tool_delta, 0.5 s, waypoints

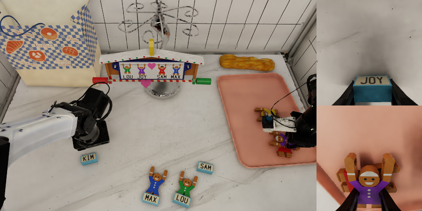R 429 680 321, -1 100 0, 28 1 96, 35. L -202 698 328, -8 97 24, 96 1 28, 47. Camera 714, 1 83 56, 100 -1 0

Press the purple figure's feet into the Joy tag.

R511494467502500505465 L503503470499503502455
